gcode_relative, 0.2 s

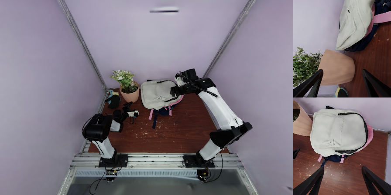R 414 -164 304, 58 15 -80, 25 -97 0, 86. L 405 197 118, 85 -52 -11, -25 -21 -95, 86. Camera -51 61 790, 64 1 -77, 0 -100 -1

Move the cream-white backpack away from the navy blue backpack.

T1 G91 G1 X0.0 Y0.0 Z0.0 A0.0 B0.0 C0.0 S86.2
T2 G91 G1 X4.5 Y-15.0 Z2.3 A7.7 B-1.8 C-6.0 S86.2
